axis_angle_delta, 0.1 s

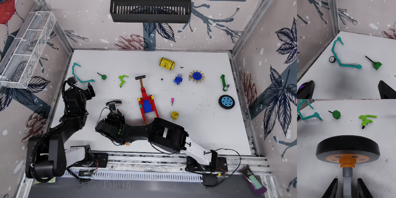R 256 190 37, 87 23 -44, 22 -97 -7, 30. L 357 373 137, 90 31 -32, 32 -95 -1, 93. Camera -100 -22 908, 45 3 -89, 4 -100 -1

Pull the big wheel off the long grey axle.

right position: 0.0 0.1 -0.1; rotation: 0.22 0.52 0.82 0.5; gripper: 3.0
left position: 0.0 0.0 0.0
